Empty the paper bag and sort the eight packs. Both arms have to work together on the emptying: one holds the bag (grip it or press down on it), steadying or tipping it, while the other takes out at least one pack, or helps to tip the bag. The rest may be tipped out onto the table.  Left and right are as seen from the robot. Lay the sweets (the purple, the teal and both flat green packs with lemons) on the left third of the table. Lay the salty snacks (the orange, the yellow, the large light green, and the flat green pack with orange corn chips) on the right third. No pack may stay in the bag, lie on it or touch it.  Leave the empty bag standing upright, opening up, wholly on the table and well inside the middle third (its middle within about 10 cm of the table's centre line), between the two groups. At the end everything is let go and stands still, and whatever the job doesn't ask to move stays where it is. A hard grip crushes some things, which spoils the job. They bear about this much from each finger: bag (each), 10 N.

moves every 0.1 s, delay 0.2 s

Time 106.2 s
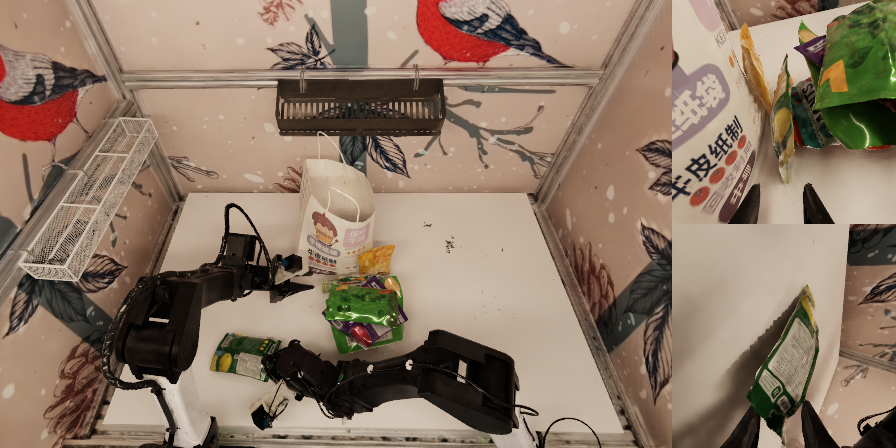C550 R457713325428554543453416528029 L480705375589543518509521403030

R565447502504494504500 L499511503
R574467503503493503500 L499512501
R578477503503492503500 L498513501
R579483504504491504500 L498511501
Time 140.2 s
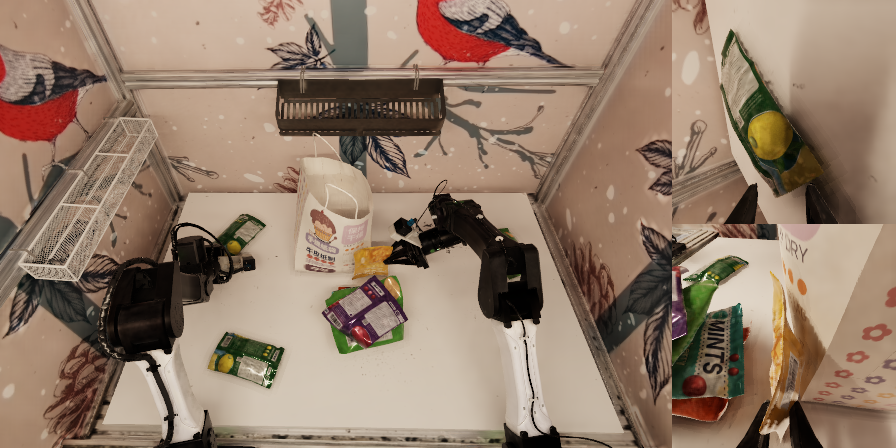C550 R525705390410542488487501599015 L414722407501561579501579439033

L521451458515518494500
L539453455518527493500
L558464451519536491500
L566470451520541491500
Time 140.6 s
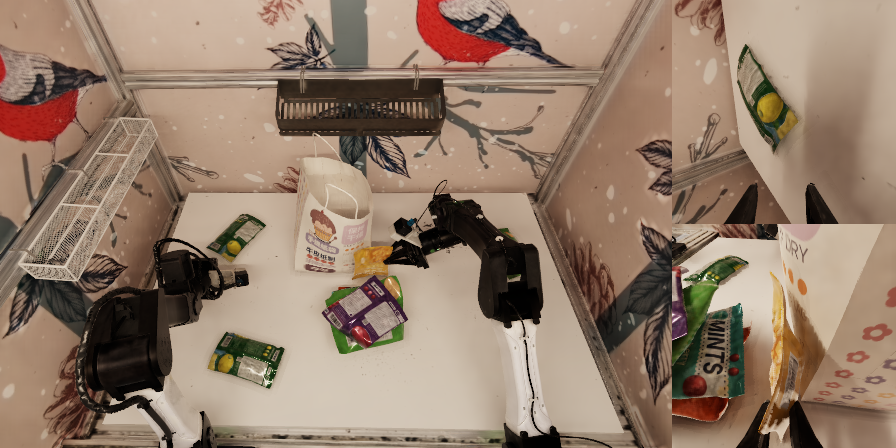C550 R525705390410542488487501599015 L415712391508557582499582443033

L570471451521543491500
L571470450522544491500
L573470450522545491500
L576472450522545491500
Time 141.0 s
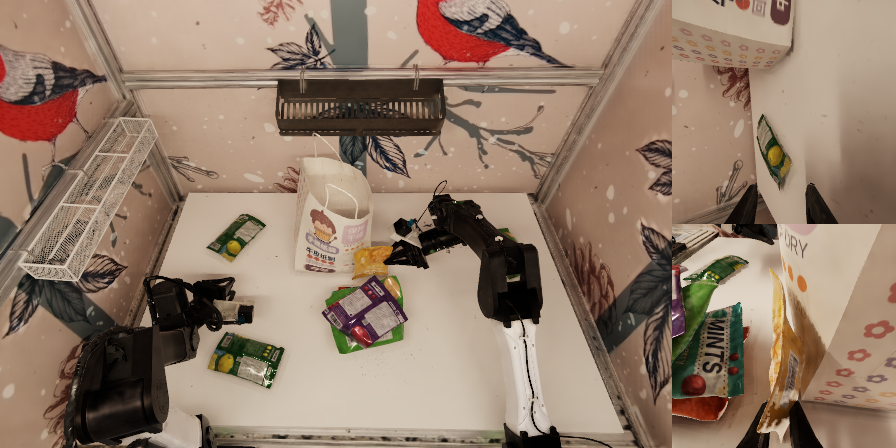C550 R525705390410542488487501599015 L432707373541544580491589455033

L581478454520544491500
L584484457518542492500
L573488469515535493500
L560492479512527493500
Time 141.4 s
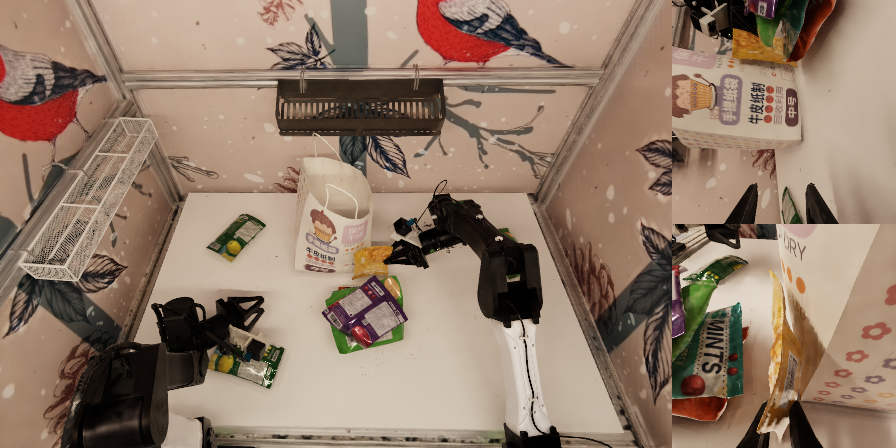C550 R525705390410542488487501599015 L455703357574527561486596475033

L541491488510518494500
L530491492508513495500
L516489497507508496500
L508491499504505497500
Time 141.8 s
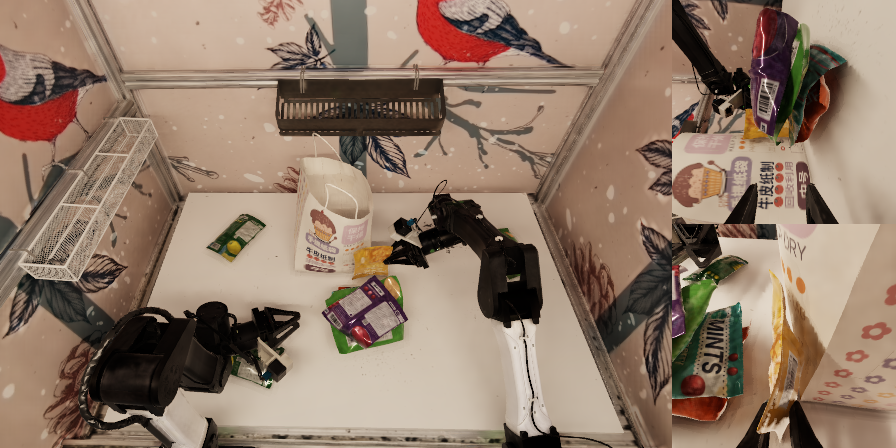C550 R525705390410542488487501599015 L474704349590519540485598487033

L503494501502503498500
L502495500501503498500
L503496500500503498500
L502496500500503498500
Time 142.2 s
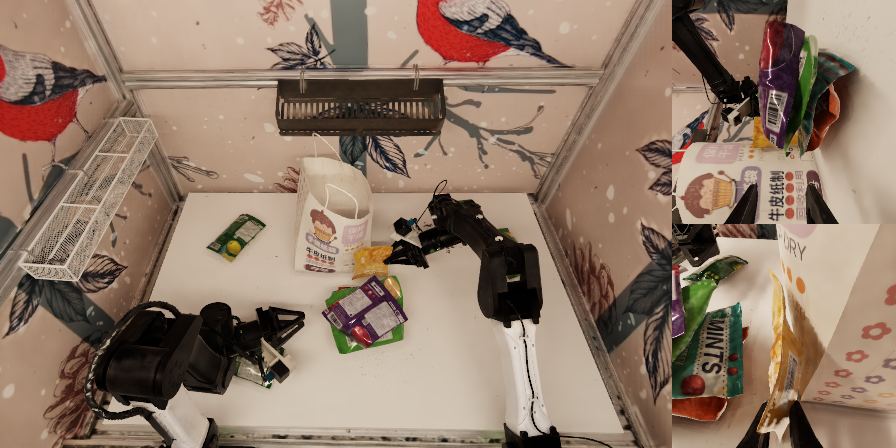C550 R525705390410542488487501599015 L476703349591516538486599491033

L502497501500503498500
L502498501
hold
hold
